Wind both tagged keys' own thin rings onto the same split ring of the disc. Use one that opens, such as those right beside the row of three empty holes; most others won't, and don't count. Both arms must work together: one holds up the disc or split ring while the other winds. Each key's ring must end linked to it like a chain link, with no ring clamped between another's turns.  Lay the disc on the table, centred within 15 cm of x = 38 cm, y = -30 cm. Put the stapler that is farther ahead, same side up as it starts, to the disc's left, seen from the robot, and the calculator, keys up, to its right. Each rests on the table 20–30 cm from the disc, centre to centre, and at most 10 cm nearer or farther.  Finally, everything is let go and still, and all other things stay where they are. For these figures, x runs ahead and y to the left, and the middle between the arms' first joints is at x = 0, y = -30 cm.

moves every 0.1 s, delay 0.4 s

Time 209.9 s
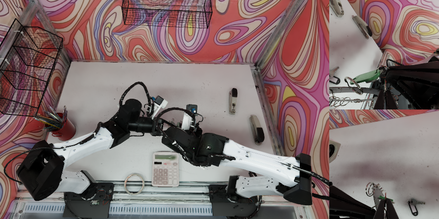C560 R519675332489559580598519499002 L516677328598522499519413454001

R498498501 L494498502
R498498501 L494498503
R498497501 L494498503
R498497501 L494497503
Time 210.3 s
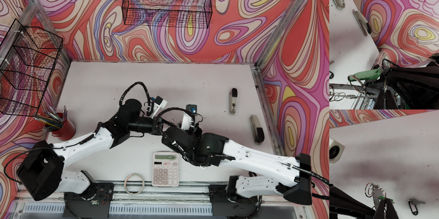C560 R519675331489560579598519500002 L516677327598522498519410461001

R498497501 L494497503
R498497501 L494497503
R498497501 L494497503
R499497501 L494497503
R498497501 L494497503
R498497501 L494497503
R499497501 L494498500
R499497501 L494500497
R499497501 L494501495
R499497501 L493503493
R499497501 L493504493
R500498502 L492505492
R502498502 L492504495
R502498502 L492503496
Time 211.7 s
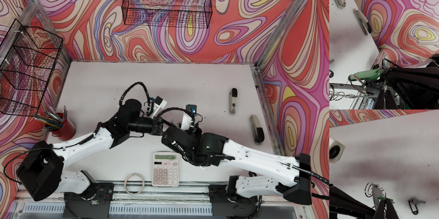C560 R518675331488561579598520500002 L516677327598522499520410462001

R503497503 L493501498
R503498503 L493501500
R503498502 L494500502
R503498502 L496498505
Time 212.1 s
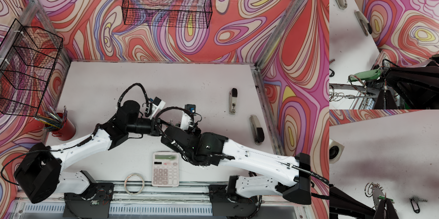C560 R518675331487562578598520501002 L515677327598522500520410462001

R503498502 L496498504
R503499502 L496499504
R503501501 L496501503
R502501501 L496501503
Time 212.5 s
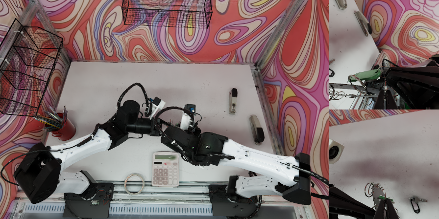C560 R518675331487562578598520501002 L515677327598522500520410462001

R502501501 L496501503
R502501501 L496502502
R502501500 L496502501
L499504496
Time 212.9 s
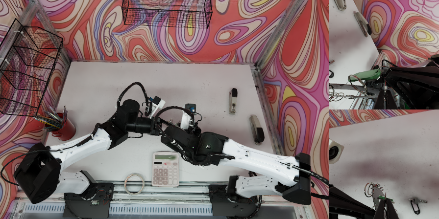C560 R518674331487561578598520500002 L515676327598521500520410461001

R505499503 L500506490498504501499
R505499504502503499500 L500506490497504501499
R505499504502503499500 L500506491497504501499
R505499503502503499500 L500506491497504501499
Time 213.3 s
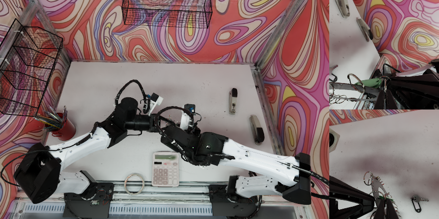C560 R517675330485562577598521502002 L514675331598521504521410461001

R505499503501502499500 L500506491497504501499
R505499503 L500506492497503501499
R504499503 L500506494498503501499
R503499501 L499505495
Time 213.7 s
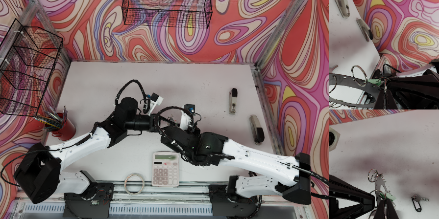C560 R517675330485562577598521502002 L514675331598521504521410461001

R503499501 L499505495
R502499501 L499504497
L499504499
L499503501
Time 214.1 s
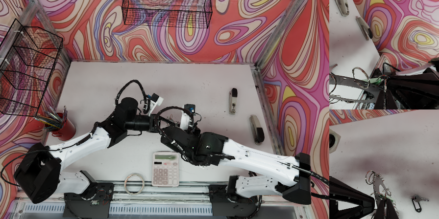C560 R517675331486562577598521501002 L514675330598521502520410461001

L499502502
L500502503
L500501503
L500502503
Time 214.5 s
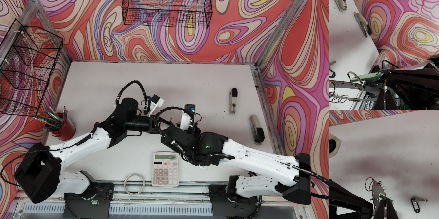C560 R517675331487562577598520501002 L514676328598521500519410462001

L500501503
L500502503
L500501503
L500501502
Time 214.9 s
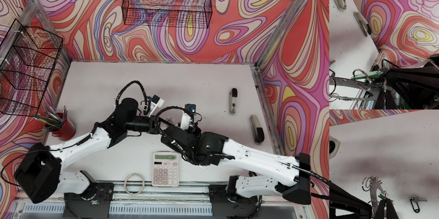C560 R518675331487562577598520501002 L514676328598521499519410461001

L500501502
hold
hold
hold
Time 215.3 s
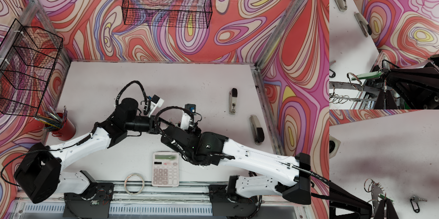C560 R518675331487562577598520501002 L514676329598521500520410461001

hold
hold
hold
hold
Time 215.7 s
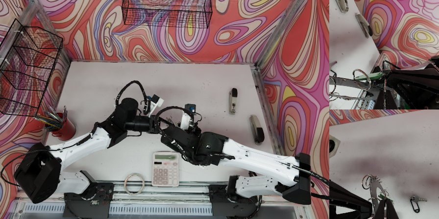C560 R518675331487562577598520501002 L514676329598522501520410461001

hold
hold
hold
hold
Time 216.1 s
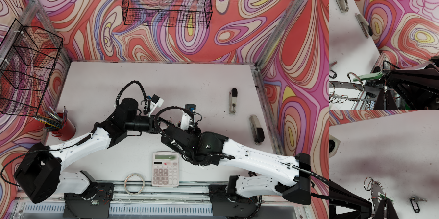C560 R518675331487562577598520501002 L514676329598522501520410461001

hold
hold
hold
hold
